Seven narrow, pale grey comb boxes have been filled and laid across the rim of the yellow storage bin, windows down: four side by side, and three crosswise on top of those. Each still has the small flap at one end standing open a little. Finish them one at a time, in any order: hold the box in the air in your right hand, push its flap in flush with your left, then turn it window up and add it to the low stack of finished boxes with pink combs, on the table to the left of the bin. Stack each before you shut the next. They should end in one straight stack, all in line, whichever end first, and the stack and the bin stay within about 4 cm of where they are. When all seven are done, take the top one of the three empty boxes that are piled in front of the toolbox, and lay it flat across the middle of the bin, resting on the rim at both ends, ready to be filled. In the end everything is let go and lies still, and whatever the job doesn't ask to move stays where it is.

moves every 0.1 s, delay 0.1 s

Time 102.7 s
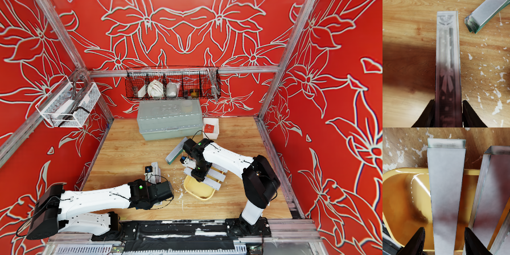C548 R508694337500600500549500587049 L451693325489581558598500518033

hold
hold
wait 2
R502503500501501500500 L502503500
R503506500 L502505499
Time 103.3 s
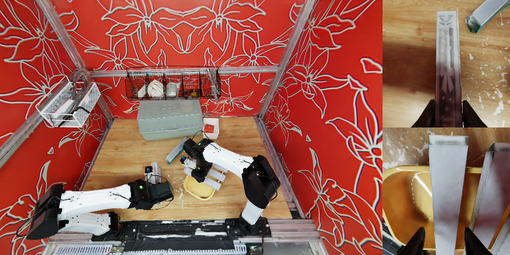C548 R509694337501600499549501587049 L450694325489581558598501518033

R503507500501502500500 L502507499
R500506503502502501500 L503506499
R498506505503502502500 L504505500
R498505505503502502500 L504503501
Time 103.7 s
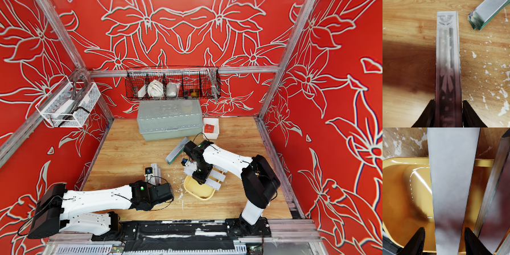C548 R510697335503600497549502587049 L450695324487581558598503518033

R499504505503502502500 L504503501
R498503505503501502500 L504502501
R498502505503501502500 L503502501
R498500505503501502500 L503501501
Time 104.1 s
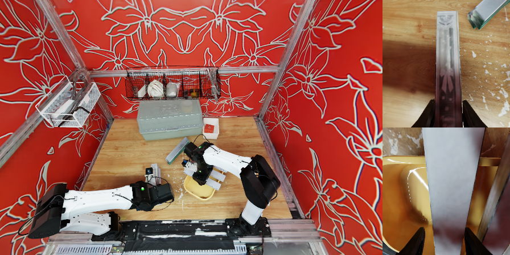C548 R511699335503600497550501587049 L450696324488581558598502518033

R498499505503501502500 L503501501
R498498505503501502500 L503500501
R498497505503501502500 L503500501
R498497505503501502500 L502500501
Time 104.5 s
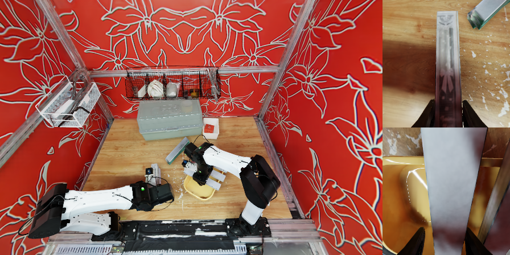C548 R511699335502600497550501587049 L450696324488581558598502518033

R498497504
R499497503
R500497502
R500497502
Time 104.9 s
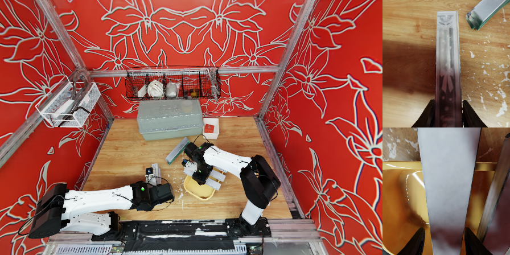C548 R510699336501600498550501586049 L451696324489581558598501518033

hold
hold
hold
hold
R500500500500500499494 L500500499500501500540
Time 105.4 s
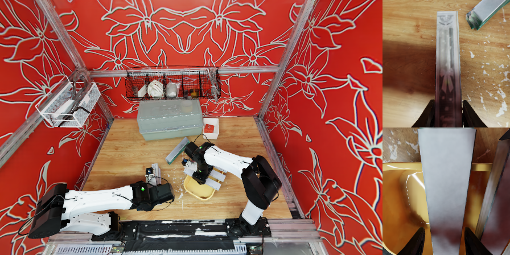C548 R510699336500600499551501586049 L451696324489581558598501518033

R500500500500500499494 L500500499500501500540
R500500500500500499488 L500500500500500500524
R500500500499500500488
R500500500499500500488
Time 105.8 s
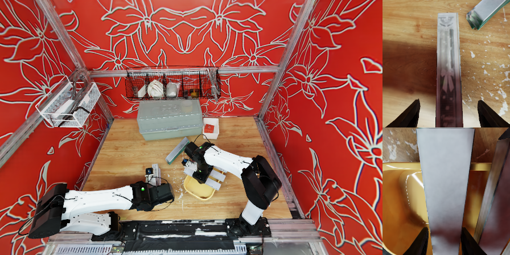C548 R510699336500600499551500586037 L451697324489581558598501518072

R500500499499500500488
R500500500499500500488
R500500500500500500488
R500500500500500500494
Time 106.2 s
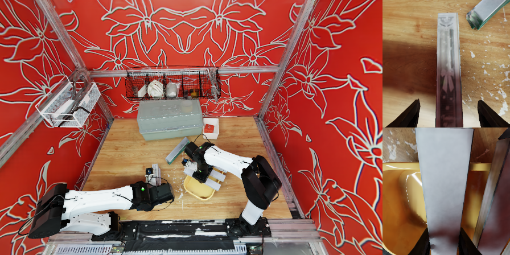C548 R510699336500600499551500586032 L451697324489581558598501518072

R500500500500500500494
R500500500500500500494
R500500500500500500504
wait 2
R500497500 L501496500
R500494500 L501492500
R500486500 L501483500
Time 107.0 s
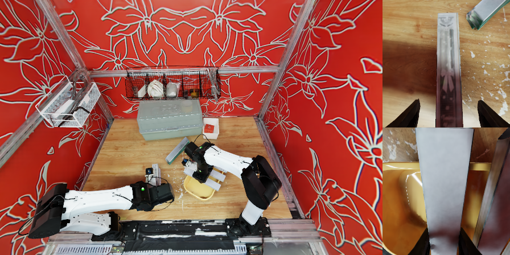C548 R510698336501600499551500586032 L451697324489581558598501518072

R499479501 L501474500
R498473502506494503500 L501470500500501493500
R499471501512489506500 L499470499500503487500
R499470502516484508500 L499473499499504483500
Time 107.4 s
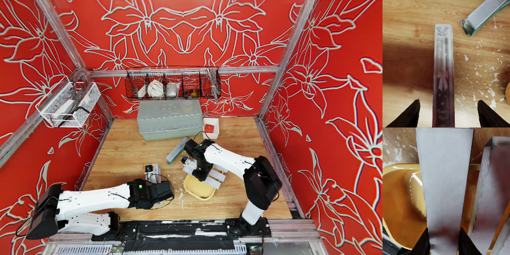C548 R510693337499600501550499587032 L452690325493580559598496517072

R498472504519482508500 L500476499498504481500
R494477506520480508500 L503481499497505482500
R491481509520479507500 L507484499497506481500
R489481513521479508500 L509484499498507480494
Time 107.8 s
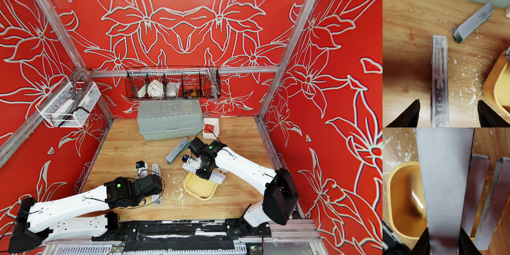C548 R510683337489598517538488592032 L451680325510579560596476516072

R487480516522478509500 L511483500498507479494
R485480517523478510500 L514483500499507479488
R483479519523478510500 L516482501499508478488
R481478520523479511500 L518483501499508477488
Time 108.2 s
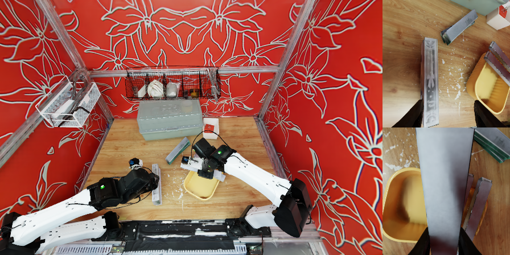C548 R509678340477592531521473594032 L452675326527576559590458513060

R480478522524479511500 L518481502500508476488
R478478522524479512500 L520480502501509476488
R477477522524478513500 L521479502501509475488
R475476522525477513500 L522479503501509475488
